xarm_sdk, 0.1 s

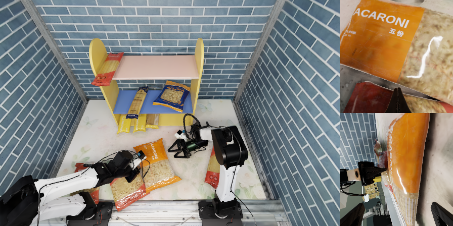R 264 -90 70, -22 90 -37, 8 -36 -93, 92. L 186 98 50, 38 -44 -81, -76 -65 0, 0. Camera -123 -65 881, 64 -1 -77, -1 -100 0
right.set_servo_cartesian([264.0, -89.7, 70.4, -111.8, 0.3, 13.7])
right.set_gripper_position(844)
left.set_servo_cartesian([186.4, 98.0, 49.6, 180.0, -35.5, -49.3])
left.set_gripper_position(0)

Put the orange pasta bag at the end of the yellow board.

right.set_servo_cartesian([256.5, -73.8, 51.4, -110.4, 1.4, 14.7])
right.set_gripper_position(850)
left.set_servo_cartesian([201.8, 83.9, 40.2, 179.7, -39.0, -48.0])
